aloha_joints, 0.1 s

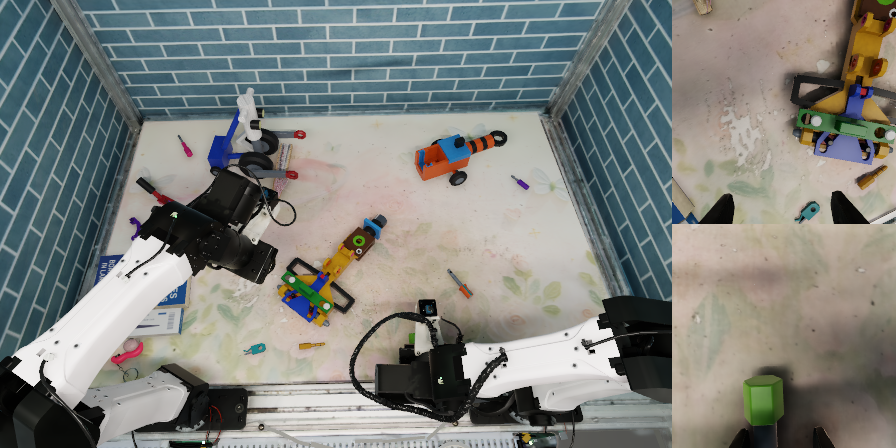R joints 87 80 32 -42 31 87, 94 -126 17, 51 -2 -86, -1 -100 2, 36. L joints -29 70 62 -62 0 -1, 230 176 162, 30 -17 -94, -47 -89 1, 58. Camera -100 31 833, 51 0 -86, -2 -100 -1
[-0.505, 1.221, 1.081, -1.074, 0.000, -0.025, 0.63, 1.521, 1.389, 0.556, -0.730, 0.533, 1.518, 0.39]

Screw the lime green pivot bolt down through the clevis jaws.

[-0.505, 1.221, 1.081, -1.074, 0.000, -0.025, 0.62, 1.509, 1.391, 0.549, -0.679, 0.527, 1.486, 0.38]
